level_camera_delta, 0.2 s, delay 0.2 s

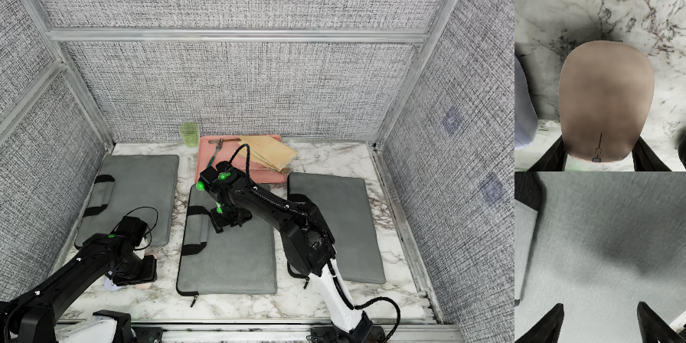R -82 811 431, -5 100 5, 89 2 45, 68. L -337 856 277, 1 100 3, 99 -1 14, 57. Camera 887, 0 78 63, 100 0 0

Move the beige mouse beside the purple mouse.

R500500500500500500499 L495515492495502500491
